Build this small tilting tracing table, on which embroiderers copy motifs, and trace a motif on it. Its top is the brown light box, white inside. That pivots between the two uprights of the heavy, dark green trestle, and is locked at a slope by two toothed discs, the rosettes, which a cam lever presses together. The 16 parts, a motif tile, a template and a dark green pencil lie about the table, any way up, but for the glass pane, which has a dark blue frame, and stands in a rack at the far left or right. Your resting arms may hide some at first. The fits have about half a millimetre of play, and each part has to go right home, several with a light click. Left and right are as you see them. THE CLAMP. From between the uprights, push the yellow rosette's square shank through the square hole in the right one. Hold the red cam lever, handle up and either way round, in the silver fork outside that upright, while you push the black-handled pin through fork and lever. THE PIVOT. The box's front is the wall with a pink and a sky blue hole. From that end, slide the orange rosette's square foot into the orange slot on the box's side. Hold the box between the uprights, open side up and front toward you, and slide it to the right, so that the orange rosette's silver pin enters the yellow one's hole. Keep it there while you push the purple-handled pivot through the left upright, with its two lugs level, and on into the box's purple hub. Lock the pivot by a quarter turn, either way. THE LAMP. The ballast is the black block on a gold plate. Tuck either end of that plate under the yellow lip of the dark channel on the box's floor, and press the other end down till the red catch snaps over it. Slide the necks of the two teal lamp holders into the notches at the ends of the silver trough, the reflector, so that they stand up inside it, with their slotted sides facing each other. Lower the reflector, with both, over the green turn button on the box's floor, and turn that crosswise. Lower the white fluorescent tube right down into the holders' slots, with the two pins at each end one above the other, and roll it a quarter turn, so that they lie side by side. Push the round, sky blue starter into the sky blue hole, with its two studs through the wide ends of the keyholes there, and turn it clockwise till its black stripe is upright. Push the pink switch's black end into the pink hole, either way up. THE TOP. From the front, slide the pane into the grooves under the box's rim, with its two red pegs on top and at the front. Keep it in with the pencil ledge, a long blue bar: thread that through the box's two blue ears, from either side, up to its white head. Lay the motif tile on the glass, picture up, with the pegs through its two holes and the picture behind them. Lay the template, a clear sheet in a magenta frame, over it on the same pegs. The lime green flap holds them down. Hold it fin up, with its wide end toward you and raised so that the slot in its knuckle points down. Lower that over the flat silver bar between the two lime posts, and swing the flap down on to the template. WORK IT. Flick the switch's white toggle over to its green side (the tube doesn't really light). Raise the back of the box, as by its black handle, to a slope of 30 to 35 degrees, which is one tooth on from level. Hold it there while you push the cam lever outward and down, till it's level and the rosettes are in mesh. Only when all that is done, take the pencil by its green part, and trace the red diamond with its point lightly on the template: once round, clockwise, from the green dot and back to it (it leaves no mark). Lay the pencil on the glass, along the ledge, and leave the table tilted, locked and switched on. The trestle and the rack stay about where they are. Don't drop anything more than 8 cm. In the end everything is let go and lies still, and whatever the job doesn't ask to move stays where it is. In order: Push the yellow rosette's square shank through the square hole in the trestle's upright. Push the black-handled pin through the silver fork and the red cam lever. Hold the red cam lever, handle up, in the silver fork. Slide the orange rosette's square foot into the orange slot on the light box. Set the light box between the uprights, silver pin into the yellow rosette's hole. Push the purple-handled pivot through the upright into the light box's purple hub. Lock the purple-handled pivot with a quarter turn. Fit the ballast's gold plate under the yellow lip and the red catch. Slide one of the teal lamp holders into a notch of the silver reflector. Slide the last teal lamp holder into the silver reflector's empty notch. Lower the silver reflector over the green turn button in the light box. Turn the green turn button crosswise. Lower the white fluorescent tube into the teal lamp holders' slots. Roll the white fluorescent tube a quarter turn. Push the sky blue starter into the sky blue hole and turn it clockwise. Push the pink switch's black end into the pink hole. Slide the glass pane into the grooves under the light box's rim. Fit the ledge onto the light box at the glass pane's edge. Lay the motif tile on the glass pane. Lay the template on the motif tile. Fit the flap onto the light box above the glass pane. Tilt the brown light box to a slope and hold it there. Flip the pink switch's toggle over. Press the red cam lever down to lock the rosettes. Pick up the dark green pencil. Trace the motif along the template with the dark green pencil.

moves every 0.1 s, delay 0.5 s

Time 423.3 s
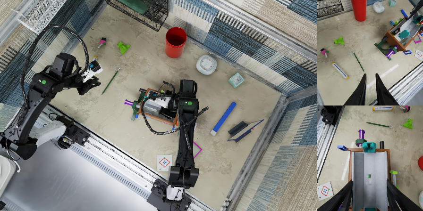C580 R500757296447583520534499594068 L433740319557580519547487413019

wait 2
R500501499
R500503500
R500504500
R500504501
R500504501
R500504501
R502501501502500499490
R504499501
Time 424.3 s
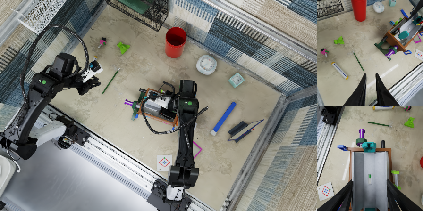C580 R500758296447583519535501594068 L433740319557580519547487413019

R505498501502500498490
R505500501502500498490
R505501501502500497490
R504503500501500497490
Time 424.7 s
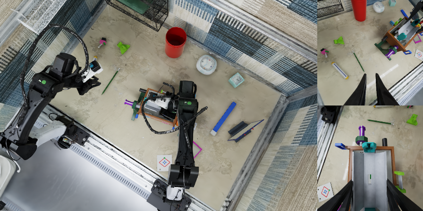C580 R500761295447583518535502594068 L433740319557580519547487413019

R504503500501500496490
R503503500501500495490
R503503501501500494490
R504504501500500494490
R505504501500500493490
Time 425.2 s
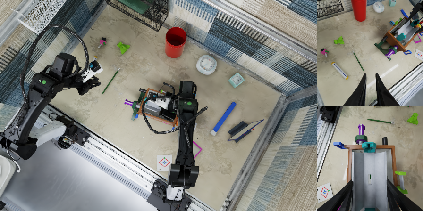C580 R500762295447583518535502594068 L433740319557580519547487413019

R504505501500500492490
R504505501500500492490
R503505502500500492490
R503505502500500492490
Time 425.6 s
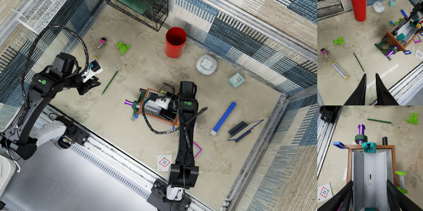C580 R500762295447583518535502594068 L433740319557580519547487413019

R503505502500500492490
R504505502500500492490
R504505502500500492490
R504505502500500492490
R504505502500500492490
R503505501500500492490
R503506501500500494490
R503506501499500495490
R503507501499500497490
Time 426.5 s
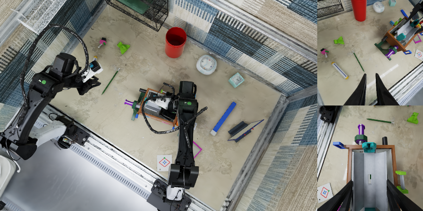C580 R500762295447583518536502593068 L433740319557580519547487413019

R503507500
R504508500
R504508500
R503508500
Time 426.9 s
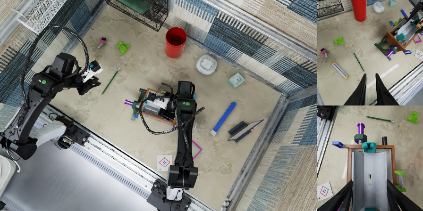C580 R500761295451585519535500594068 L433740319557580519547487413019

R503508500
R503507500
R503507500
R503507500
R503502501499500500490
R502497501499499501490
R503497501
R504497501
R504497500
R504497500
R504497501
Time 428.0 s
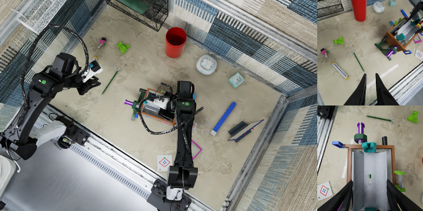C580 R500761295452586519535499594068 L433740319557580519547487413019

R504497501
R503498500
R502499500
R502500500
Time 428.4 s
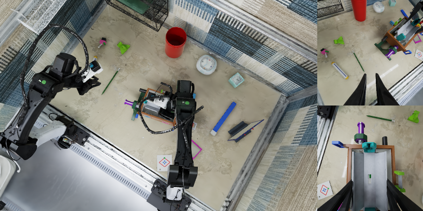C580 R500761295452586518534500594068 L433740319557580519547487413019

R501501500
R501502500500501500490
R501503500
R501504500500501499490
R500506499
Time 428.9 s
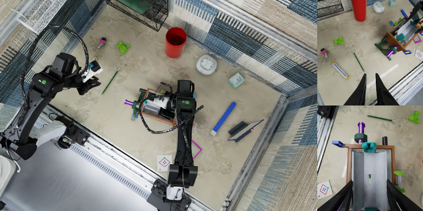C580 R500761296452586517534500594068 L433740319557580519547487413019

R500507499499501498490
R500509500499501497490
R501508500499501497490
R502508500499501497490
R502508500499501497490
R502508500499501497490
R502508500499501497490
R502508500499501497490
R502507500499501497490
R502507500499501497490
R501507500499501497490
R501507500499501497490
R501506500
R501506500
R501506500
R501506500
R501506500
R501506500
R501505500
R501505500
R501505500
R501505500
R501505500
R501505500
R501505500
R501505500
R501505500
R501501500
R500497501
R500494501499501497490
R500493501499501497490
R500493500
R500494500
R501494500
R502494501
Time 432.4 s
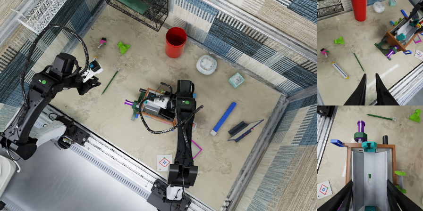C580 R501762296453587517534500594068 L433740319557580519547487413019

R502494501
R502494501
R502494501
R502494501
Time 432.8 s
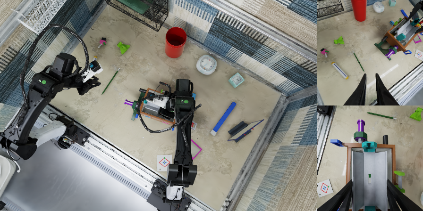C580 R501761296454587516533500594068 L433740319557580519547487413019

R499492500
R497486499502500502490
R497486499502500503490
R497487499502500503490
R498489498502500503490
R497490498502500503490
R497491498
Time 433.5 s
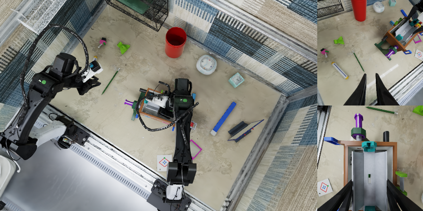C580 R501763296458589515534501594068 L433740319557580519547487413019

R498491498
R498491498
R498492498
R498493498
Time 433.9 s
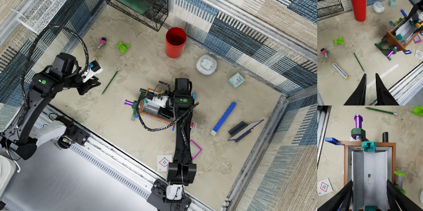C580 R501763296458589515534500594068 L433740319557580519547487413019

R498494498
R498497499
R498504501
R498509503
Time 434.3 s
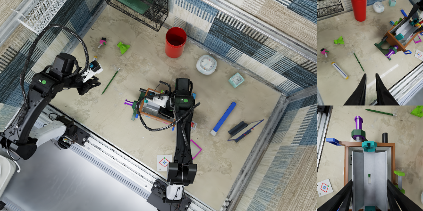C580 R501762296456589516535501594068 L433740319557580519547487413019

R498509503
R498509503
R498509503
R499508503
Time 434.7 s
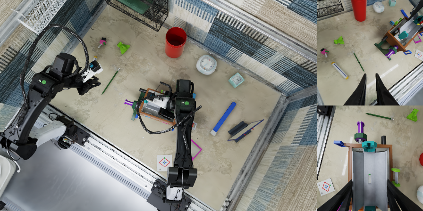C580 R501758295456588518535498594068 L433740319557580519547487413019

R499508502
R499506501
R499502500
R500501499
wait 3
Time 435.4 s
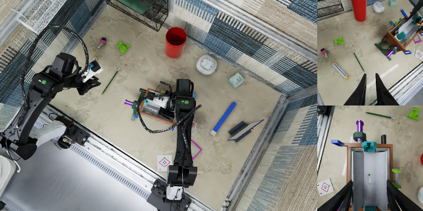C580 R501760296456588518535499594068 L433740319557580519547487413019

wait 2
R498500499
R496499498500500501490
R497499498
R497499498500500502490
R497500498
R497501498
R498502498
R498502498
R499502498
R499502497
R499502497
R499502497
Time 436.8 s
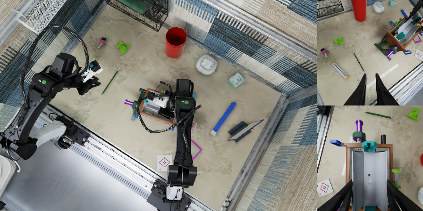C580 R501760296456588518535498594068 L433740319557580519547487413019

R499502497
R499502497
R499502497
R499502497
R499502497
R499503497
R499503497
R499503497
R499503497
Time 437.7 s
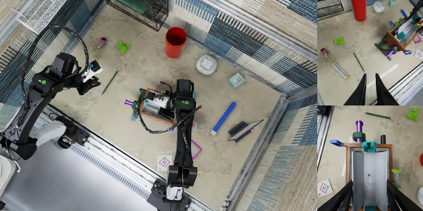C580 R502760296455587519535498594068 L433740319557580519547487413019

R499503497
R499503497
R499503497
R499503497
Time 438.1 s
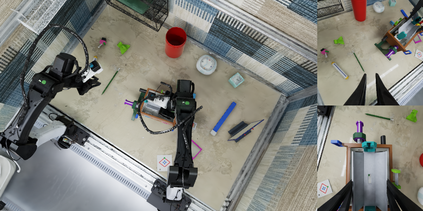C580 R501760296455587519535498594068 L433740319557580519547487413019

R499503498
R499503498
R499503497
R499503498
R499503498
R499503498
R499503498
R499500498
R499496498498500501490
R498496498
R497495499
R496494499
R497495499
R497495499
R498497499
R498499499
R498501499
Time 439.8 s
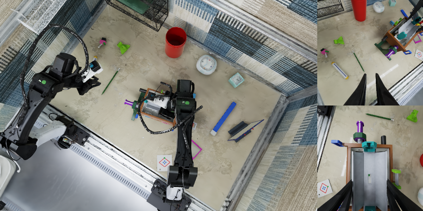C580 R501760296454587519534498594068 L433740319557580519547487413019

R498502499
R498503499
R498503499
R498503499
R498502499
R498502499
R498502499
R499502499
R499501499
R498501499
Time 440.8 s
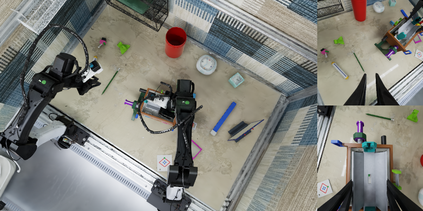C580 R501760296454587518534498594068 L433740319557580519547487413019

R499501499
R499501499
hold
R499501499
R499501499
hold
R499501499
R499501499
R499501499
R499501499
R499501499
hold
R499497499500501502490
R499492498
R498491498500501503490
R497489499501501504490
R496489499501501504490
R498487505504500502490
R500486508506500501490
R501486509507500500490
R501486509507500500490
R501486509507500500490
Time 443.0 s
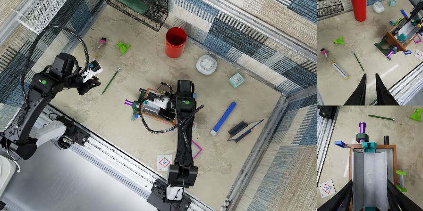C580 R500761294451586515535503594068 L433740319557580519547487413019

R501486509507500500490
R501486509507500500490
R500487508507500500490
R501490506506500499490
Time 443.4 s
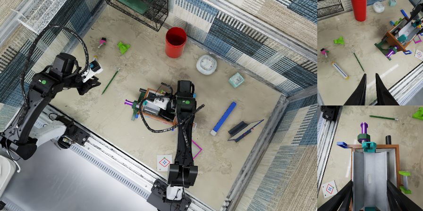C580 R500761293450585514535505593068 L433740319557580519547487413019

R501493503504500499490
R501494501
R501494499
R501495499
R501496499
hold
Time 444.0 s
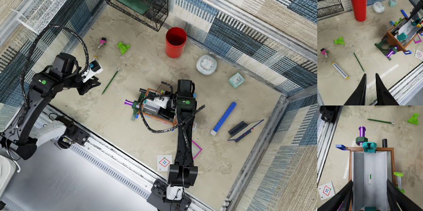C580 R499759296449584518535502594068 L433740319557580519547487413019

R501502499
R501503499
R501503499
R501502499
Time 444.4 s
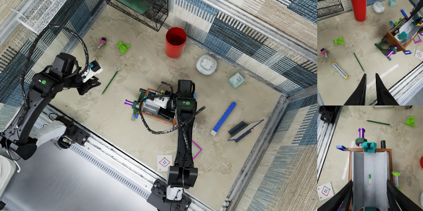C580 R499757296449584520535499594068 L433740319557580519547487413019

R501503499
R501502499
R501503499
R501502499
R501502499
R501502499
R500502499
R500502499
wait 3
R501504500
R501505500
R501506500
R501507501
R501506502500500499490
R501504503
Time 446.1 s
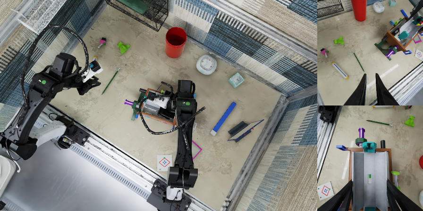C580 R500758296450584519535499594068 L433740319557580519547487413019

R501502503
R501502503
R502502502
R503502501
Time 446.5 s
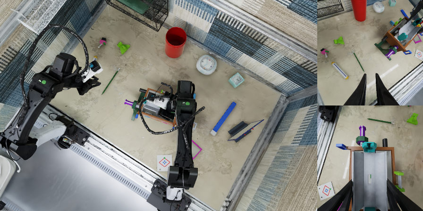C580 R500760295450585518535501594068 L433740319557580519547487413019

R504502501
R505501501
R504501501
R503501501
R502501501
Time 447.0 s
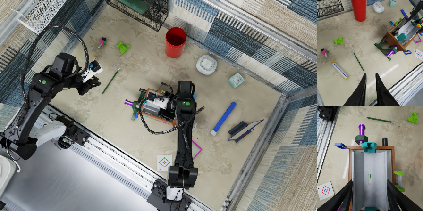C580 R500760295450585518535501594068 L433740319557580519547487413019

hold
R502500501
hold
hold
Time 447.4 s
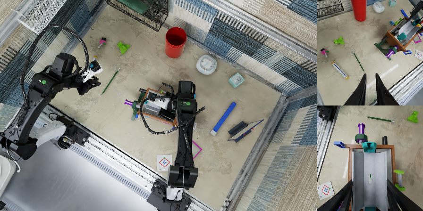C580 R501760295450585518535501594068 L433740319557580519547487413019

hold
hold
hold
hold
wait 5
